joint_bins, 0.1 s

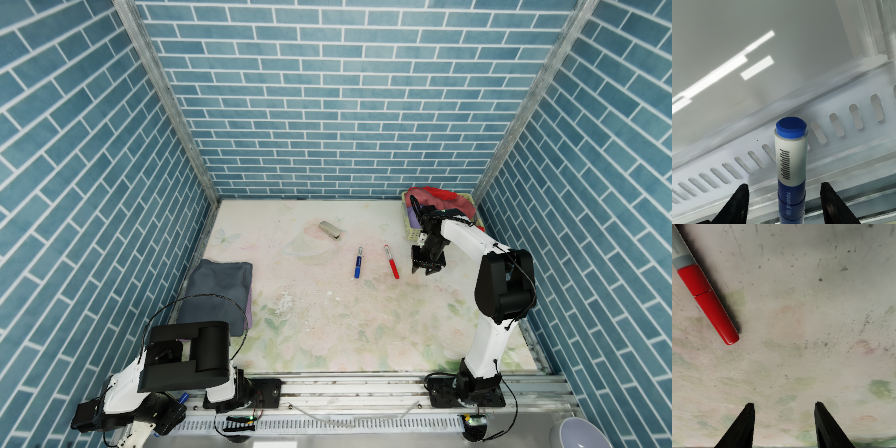R joints 9 112 88 -71 -5 18, 341 -231 89, -9 7 -99, -15 -99 -6, 42. L joints 103 79 34 -46 0 -49, -41 478 15, 0 -2 -100, 48 88 -2, 52. Camera -125 69 895, 64 -2 -77, -1 -100 2

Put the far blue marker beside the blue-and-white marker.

118 116 116 130 125 130 115 128 128 128 128 128 128 142
